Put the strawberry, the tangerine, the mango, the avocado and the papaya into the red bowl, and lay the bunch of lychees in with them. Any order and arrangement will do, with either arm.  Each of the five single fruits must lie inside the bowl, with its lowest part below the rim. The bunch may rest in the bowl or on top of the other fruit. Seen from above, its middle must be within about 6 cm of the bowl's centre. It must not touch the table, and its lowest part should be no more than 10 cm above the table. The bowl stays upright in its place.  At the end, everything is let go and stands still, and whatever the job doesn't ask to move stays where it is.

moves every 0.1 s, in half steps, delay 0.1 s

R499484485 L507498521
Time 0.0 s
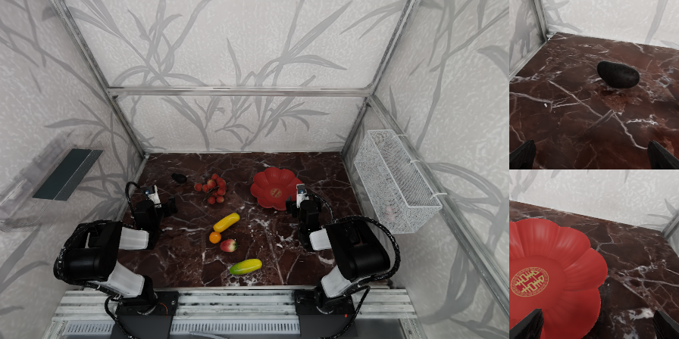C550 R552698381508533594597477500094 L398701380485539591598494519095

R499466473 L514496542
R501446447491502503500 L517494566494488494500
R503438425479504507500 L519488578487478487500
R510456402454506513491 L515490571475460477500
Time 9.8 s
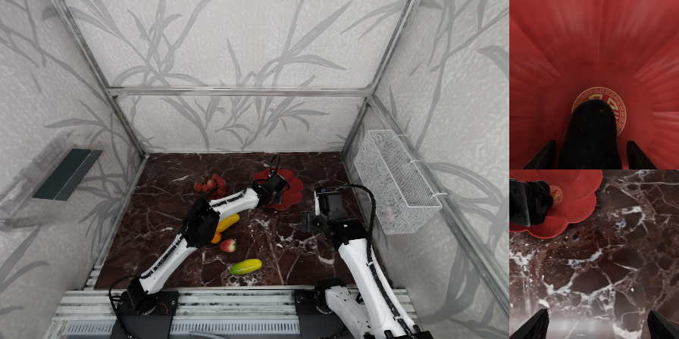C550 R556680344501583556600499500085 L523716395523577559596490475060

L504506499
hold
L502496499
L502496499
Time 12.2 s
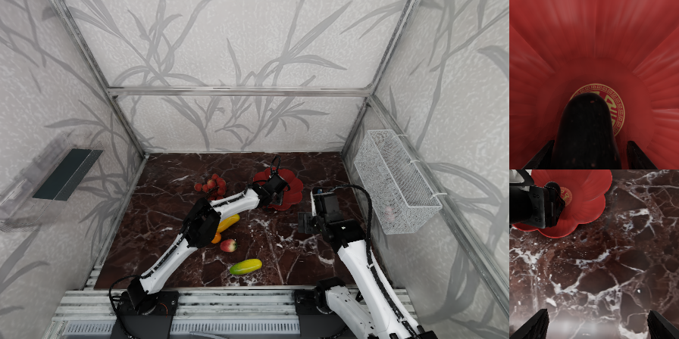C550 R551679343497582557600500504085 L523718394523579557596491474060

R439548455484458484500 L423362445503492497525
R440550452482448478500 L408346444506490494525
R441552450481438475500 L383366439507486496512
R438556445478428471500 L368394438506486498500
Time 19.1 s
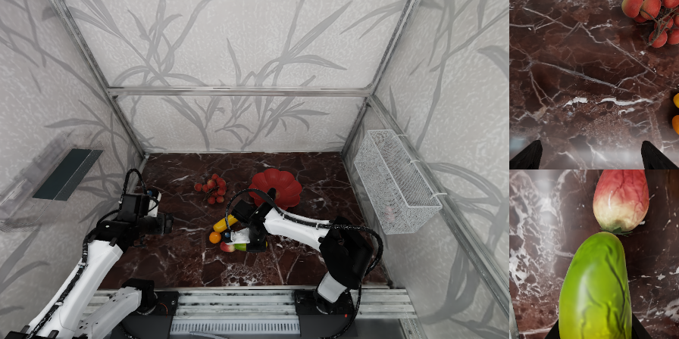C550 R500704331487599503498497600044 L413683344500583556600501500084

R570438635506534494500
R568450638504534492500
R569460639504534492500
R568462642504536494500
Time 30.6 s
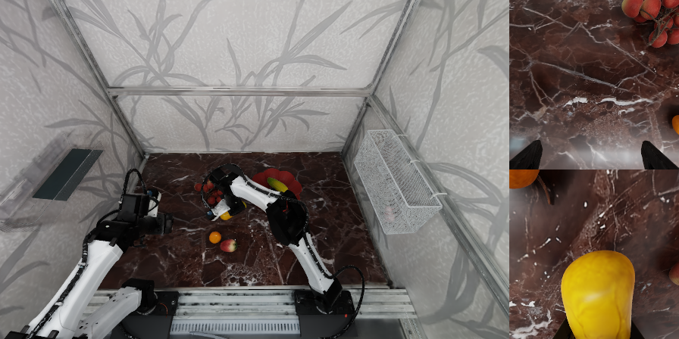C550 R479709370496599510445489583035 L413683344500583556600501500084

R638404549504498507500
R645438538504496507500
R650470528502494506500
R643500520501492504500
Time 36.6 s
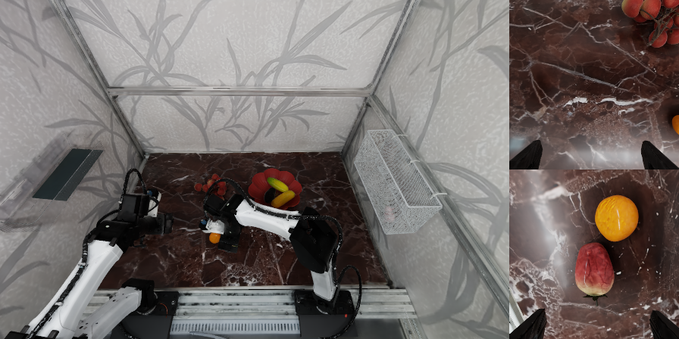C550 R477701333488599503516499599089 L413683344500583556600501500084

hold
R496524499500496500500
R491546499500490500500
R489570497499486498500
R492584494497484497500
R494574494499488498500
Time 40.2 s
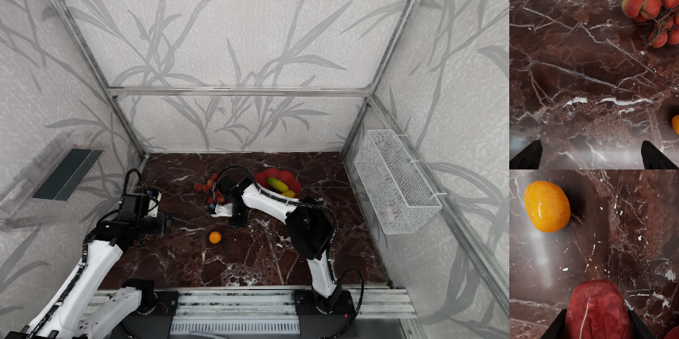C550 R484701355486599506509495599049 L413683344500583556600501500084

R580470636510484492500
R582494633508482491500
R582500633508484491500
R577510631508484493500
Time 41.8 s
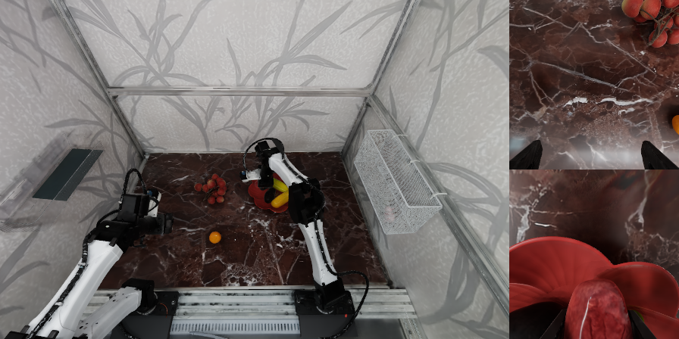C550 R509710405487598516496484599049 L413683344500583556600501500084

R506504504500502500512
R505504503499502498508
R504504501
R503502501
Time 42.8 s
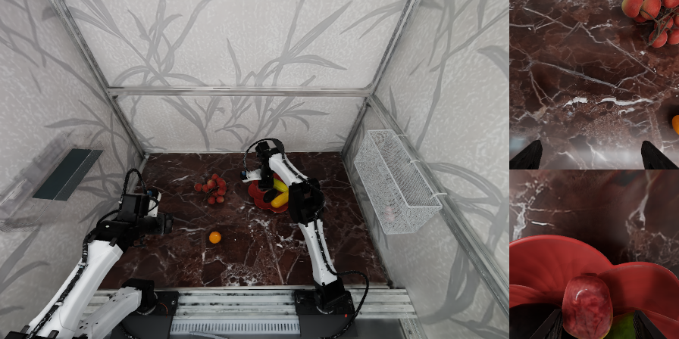C550 R510711405487598515496484599060 L413683344500583556600501500084

hold
hold
hold
hold
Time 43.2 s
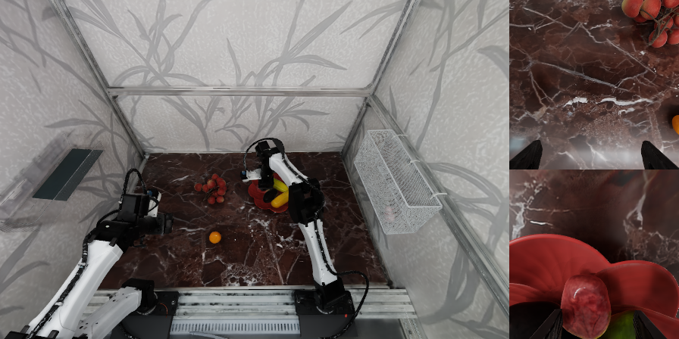C550 R510710405487598516496484599060 L413683344500583556600501500084

R503474497
R504450494
R497430484
R491426473
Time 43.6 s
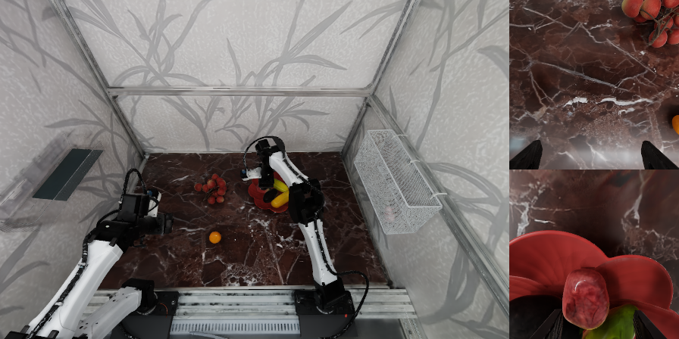C550 R510707405487598516496483599060 L413683344500583556600501500084

R470436440494500500500
R450432418
R416432386497502503528
R397440367495502504528
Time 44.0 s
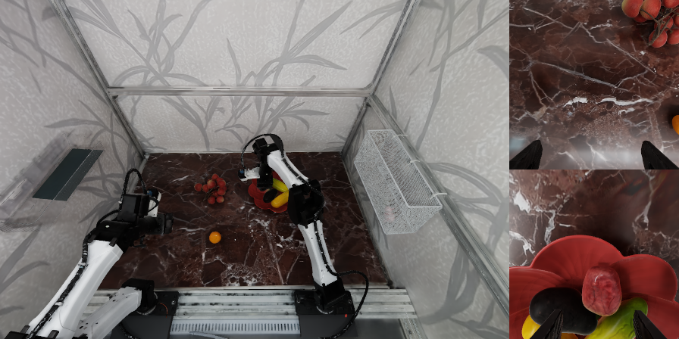C550 R507702398489599511496488599067 L413683344500583556600501500084

R390458366496506506515
R394476369496508506500
R399490371495512504500
R396490376496512506500
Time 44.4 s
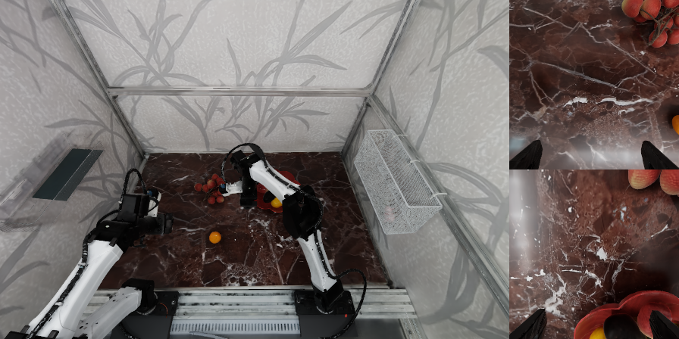C550 R490700374490599505494495600088 L413683344500583556600501500084

R395488381498512507500
R398490382497514509500
R411488395497514509500
R422486410497514509500
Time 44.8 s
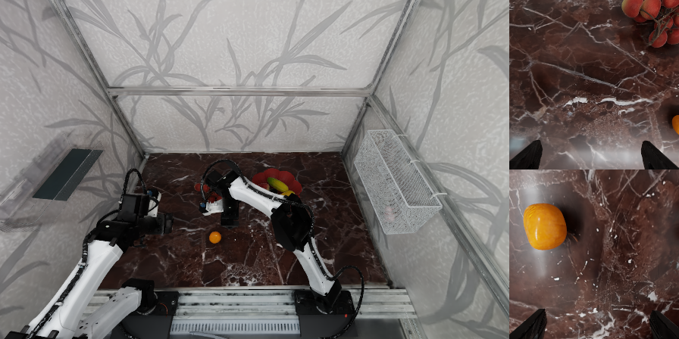C550 R473703354492600501495499600088 L413683344500583556600501500084

R440484433497512509500
R451486449497510509500
R468486473499508509500
R477486487499506509500
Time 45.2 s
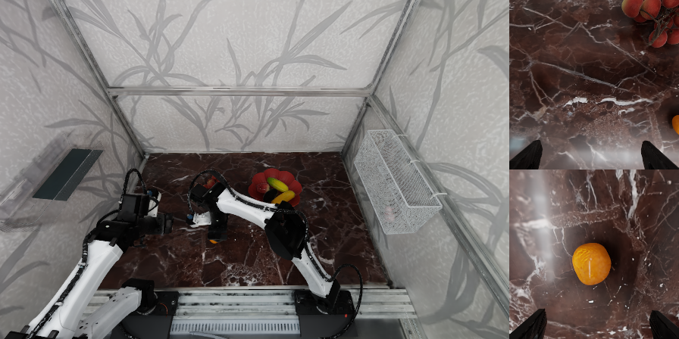C550 R465703343492600500498500600088 L413683344500583556600501500084

R483486493501504508500
R484486495501502508500
R484488495501500508500
R485488494500500506500
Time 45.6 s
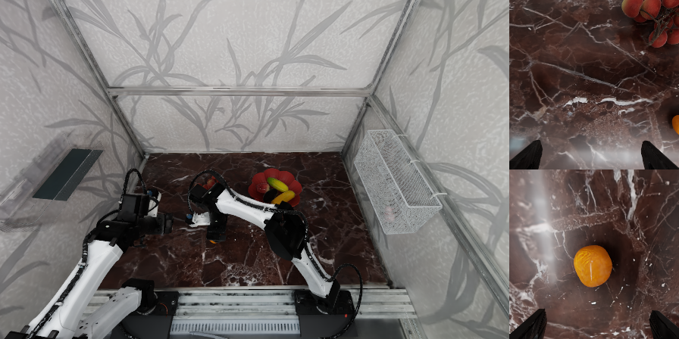C550 R464703343491600500501500600088 L413683344500583556600501500084

R485488494500498506500
R487488494
R492490496
R497494499
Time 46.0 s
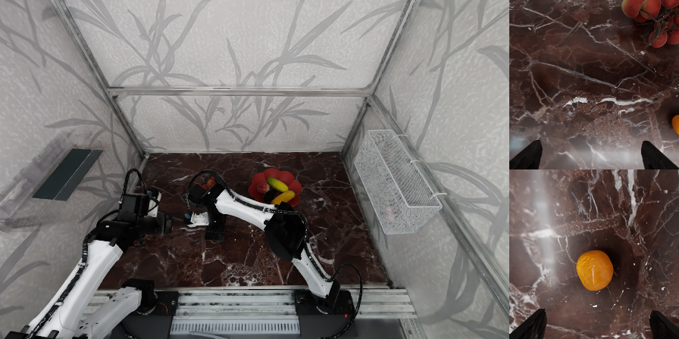C550 R463702342489599500501500600088 L413683344500583556600501500084

R500494500
R500494500
R500494500
R500494500
R501494502
R501494502
R501494502
R500494500
R500494500
R502496499
hold
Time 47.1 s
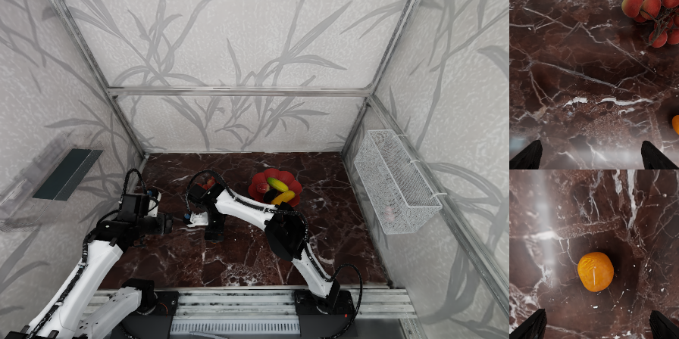C550 R462701342488599500500500600088 L413683344500583556600501500084

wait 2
R502504499
R502504499
R497526499
R491548499
R489572497
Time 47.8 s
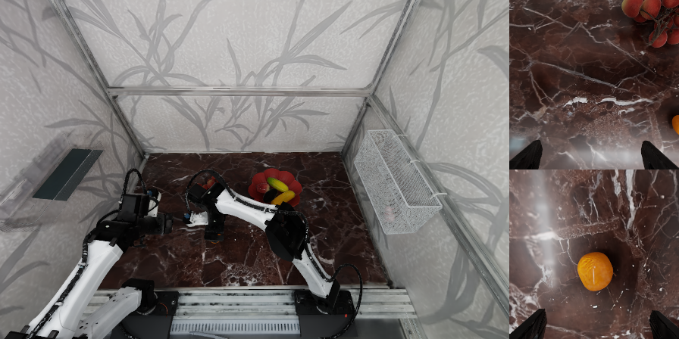C550 R462701342487599500500500600088 L413683344500583556600501500084

R487592498
R485592499
R485590501
R488582502
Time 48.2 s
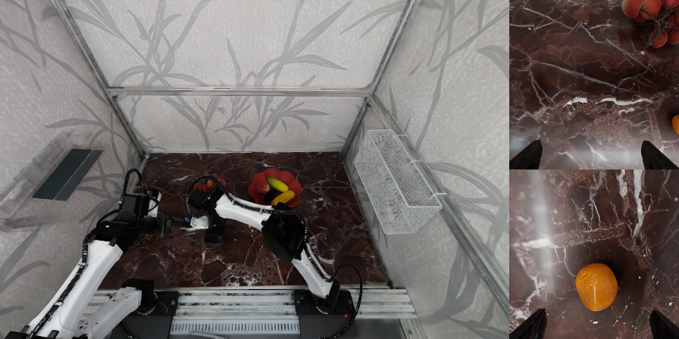C550 R461708342486599501500499600088 L413683344500583556600501500084

R493576498
R497562499
R501552496496502495500
R503546495496502495500
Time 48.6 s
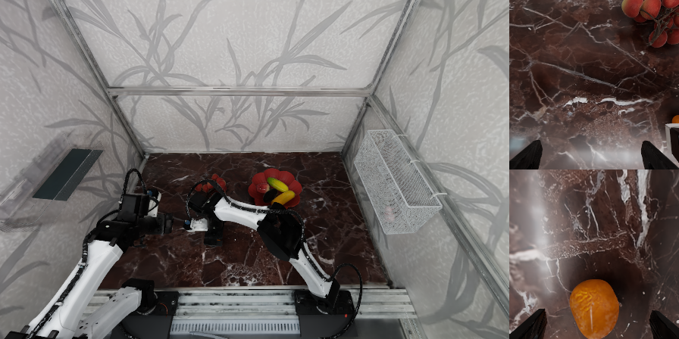C550 R459713342485599502500498600088 L413683344500583556600501500084

R504546494496502493500
R506546494496502493500
R506544494496502493500
R506540494496502493500
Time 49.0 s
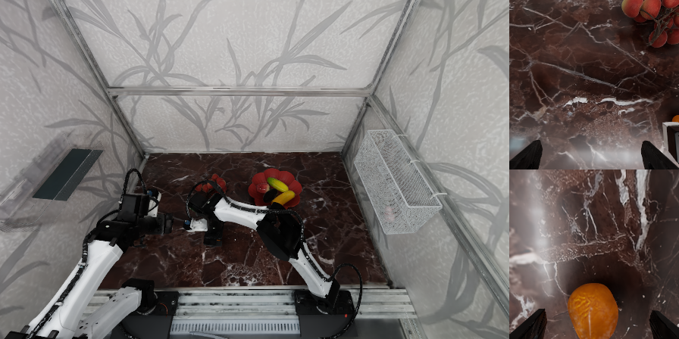C550 R459715342485599502500498600088 L413683344500583556600501500084

R504524494496500495500
R499508498
hold
hold
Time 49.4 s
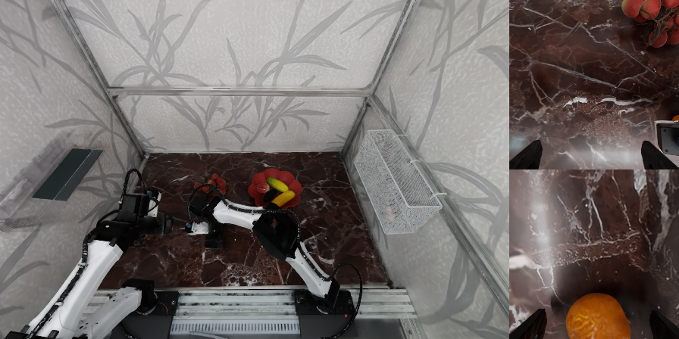C550 R460719341488599500501500600088 L413683344500583556600501500084

hold
hold
hold
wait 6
R502502499500500500460
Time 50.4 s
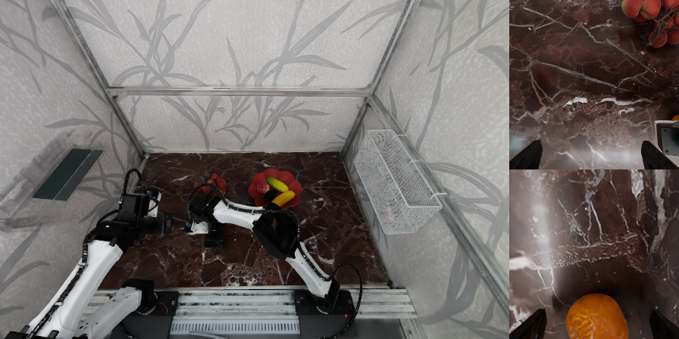C550 R459719342488599500501500600088 L413683344500583556600501500084

R502502499500500500460
R502502499500500500467
R502502499500500500486
R502502499500500500491
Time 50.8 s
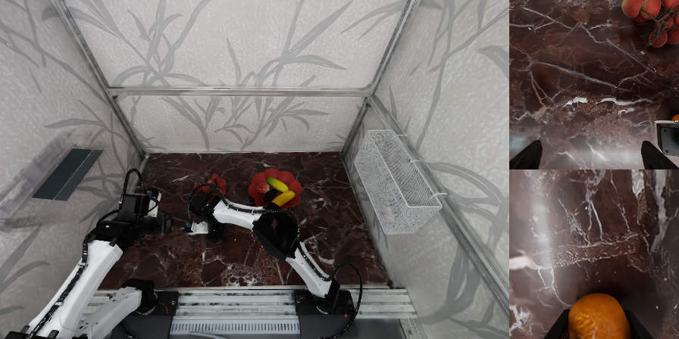C550 R459719342488599500501500600044 L413683344500583556600501500084

R502502499500500500493
R502502499500500500494
R508480504500500500495
R515456508502500499506
R540430525
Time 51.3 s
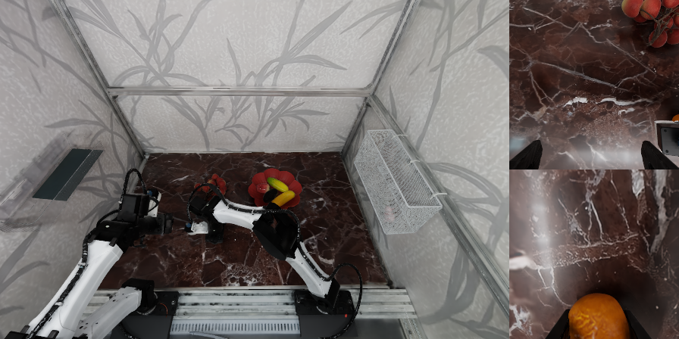C550 R459719341488599500501500600043 L413683344500583556600501500084

R560404541504498501500
R589386572509500503500
R607384589513498506500
R624402594514496504500
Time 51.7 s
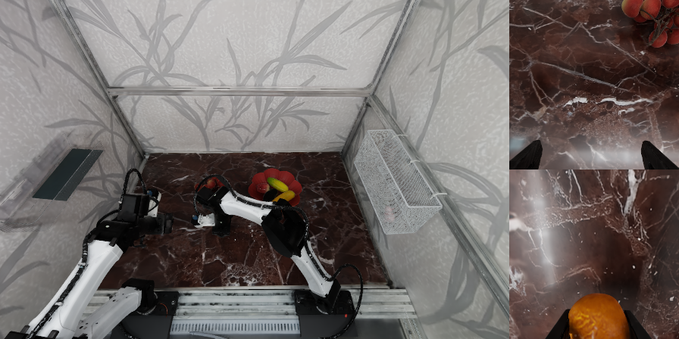C550 R469710348489599500502500600043 L413683344500583556600501500084

R632428589510492499500
R636448586509490497500
R634456587509488497500
R634458587510486499500
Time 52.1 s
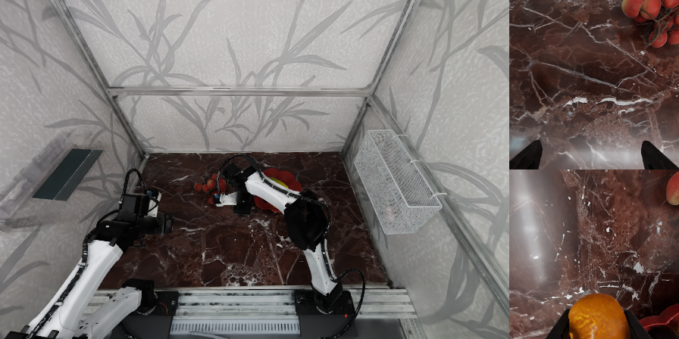C550 R489700365487599505504496600043 L413683344500583556600501500084

R632456587513486500500
R628458588513486500500
R623456592515486501500
R620464597515486501500
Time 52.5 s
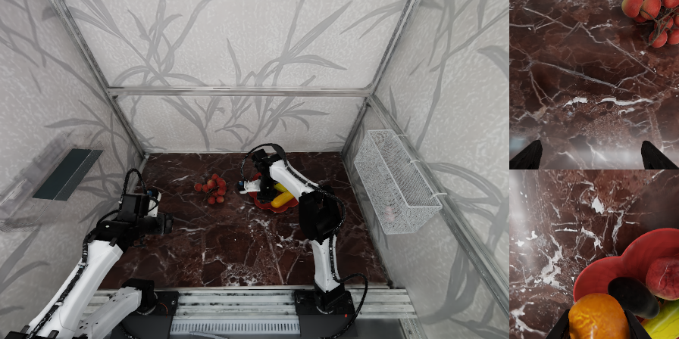C550 R512698380488599508503492600043 L413683344500583556600501500084

R622484595511486501500
R619514587506486498500
R615530580504486499500
R593540564502486499500
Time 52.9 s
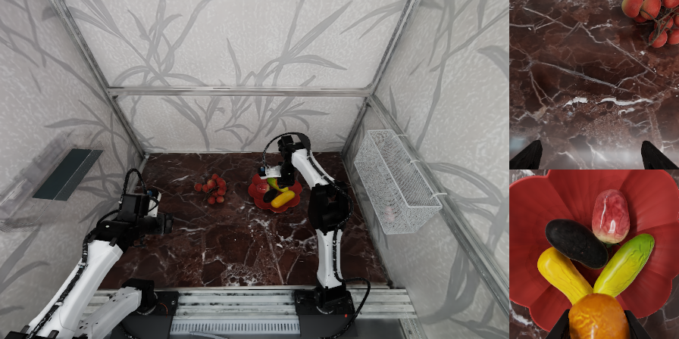C550 R532695397487598515502485599043 L413683344500583556600501500084

R575542555503488501500
R546540537503488501500
R526538527504490501500
R511530520504492501500
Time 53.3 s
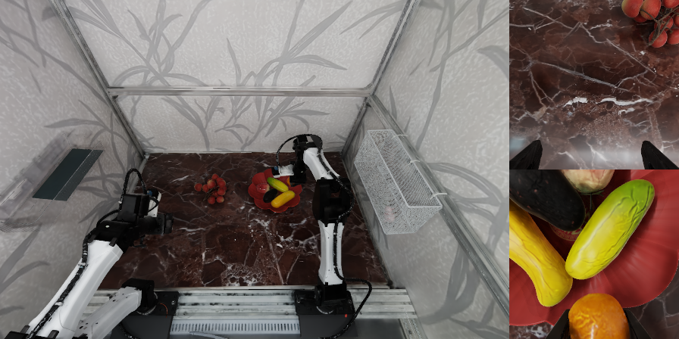C550 R545703404487598514499486599043 L413683344500583556600501500084

R507528515504496501500
R503526508
R503520503
R503512503
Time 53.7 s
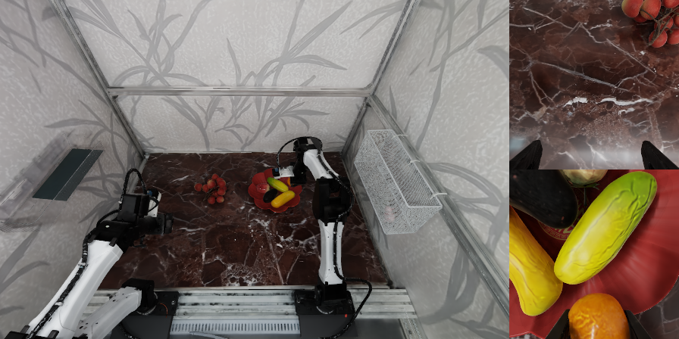C550 R545706406487598516497484599043 L413683344500583556600501500084

R503508501
R502508499498498501514
R504508499498498501513
R504506499498498501508
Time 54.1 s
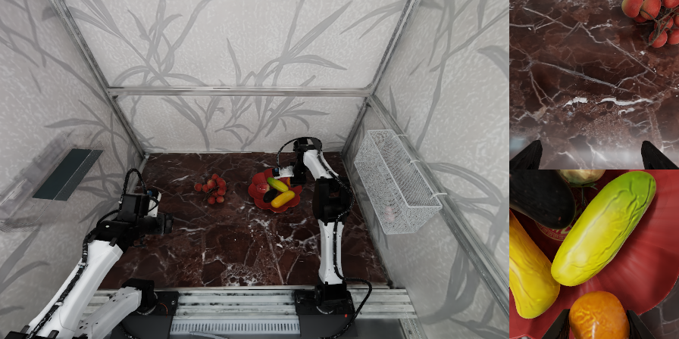C550 R545707406486598516497483599051 L413683344500583556600501500084

R504504499
R504502499
hold
hold
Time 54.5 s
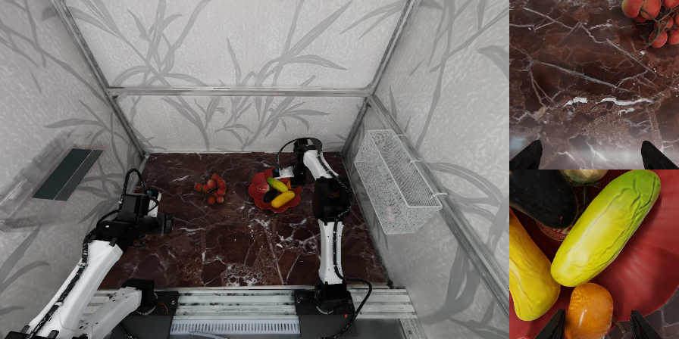C550 R545708406486598515496484599055 L413683344500583556600501500084

R503476497 L514508518
R504450494 L529516537
R508426485500504500500 L552524567504516499500
R508412474503508501500 L563530589508530499500
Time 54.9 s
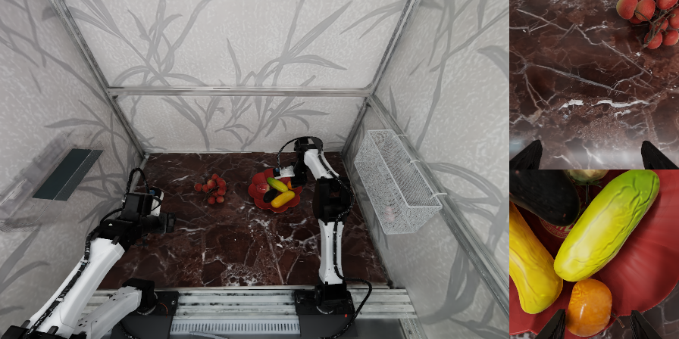C550 R546705406486598515496484599055 L416684346502583555600500497084

R511416450503526508500 L574528608516548497500
R510408434509544514500 L587524619521566493500
R512406420515562520529 L589514612525570492500
R510412427522572522529 L588504606527570491500
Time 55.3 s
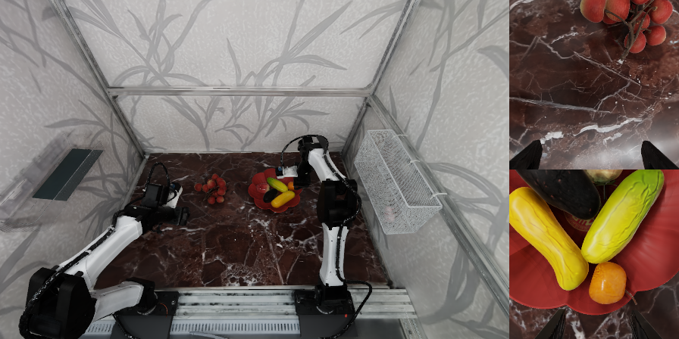C550 R548699397485598513508488599062 L426695359513585551597499477084

R510424434525578525515 L571486588527558491500
R509438438525582525500 L558480574525548494500
R509446438526584527500 L537478547520532496500
R509448438526586527500 L524480528513520496500
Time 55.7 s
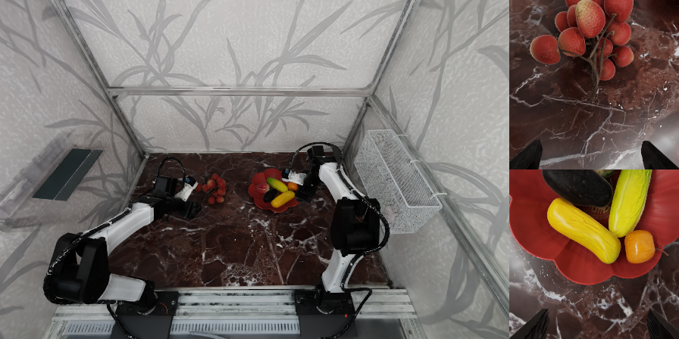C550 R550692380484596524543485589083 L435697371529581551588499452084

R511450437528586527500 L514482516509512497500
R514452439528586527500 L509484516508508497500
R517456437525588525500 L509486514508506497500
R519458437525588525500 L507486515508504497500
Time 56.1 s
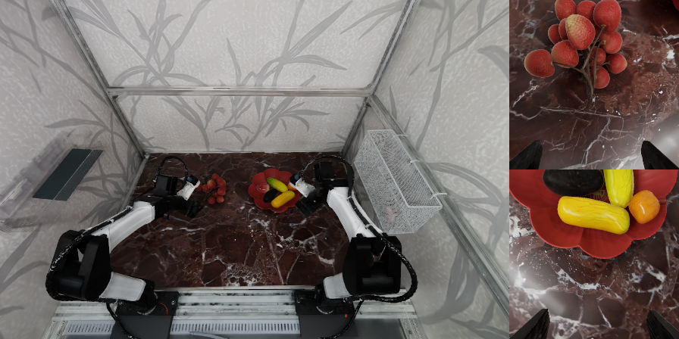C550 R552688364485592537576487564083 L437697372532579552585500448084

R519462437523586524500 L506490511505502496500
R519466435522582522500 L504494507
R518470446520574521500 L501498504
R519478449516568518500
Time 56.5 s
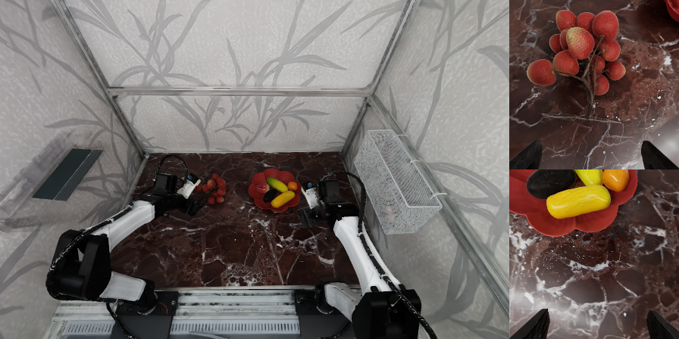C550 R554685351492587549595492530083 L437695373534578553584500446084

R517482463513556515500
R516486472510544511500
R515486487508532506500
R512488498509522501500
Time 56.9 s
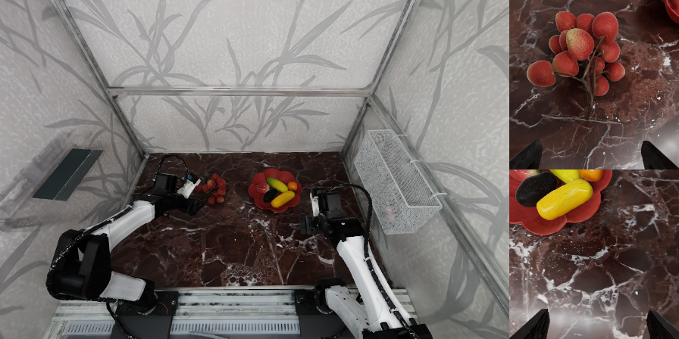C550 R555684344497585553600499507083 L437695374534577553584500446084

R508488504508514499500
R506486506510510499500
R505484509510508499500
R505484509510506499500
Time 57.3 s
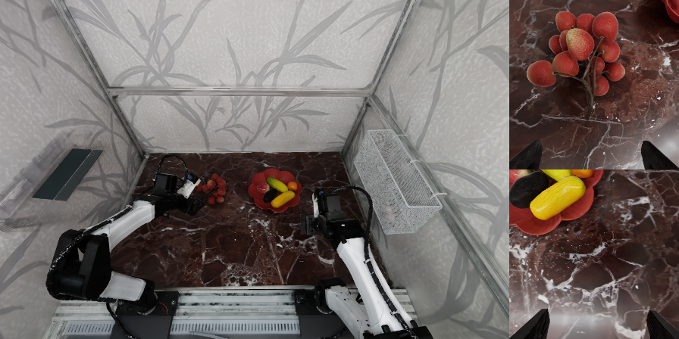C550 R555684343499585552600500502083 L437695374534577553584500446084

R505484509510504499500
R503488509508502499500
R501490510506502500500
R501494508
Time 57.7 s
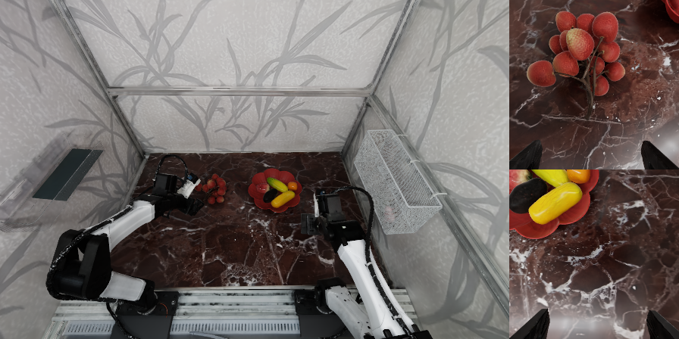C550 R556683343501584555600500499083 L437695374534577553584500446084

R500496506
R499498504
hold
hold
